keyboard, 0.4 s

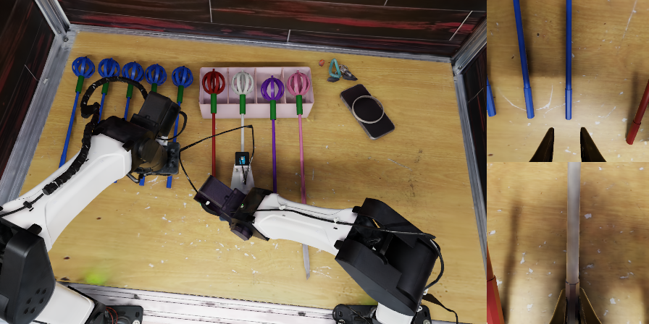R 12 830 273, 0 86 52, 100 0 0, 11. L -167 754 326, 1 96 27, 100 0 -4, 26. Camera 846, 2 92 40, 100 -2 0

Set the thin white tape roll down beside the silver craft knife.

R> d5 r5 s3 k1 l1 z16
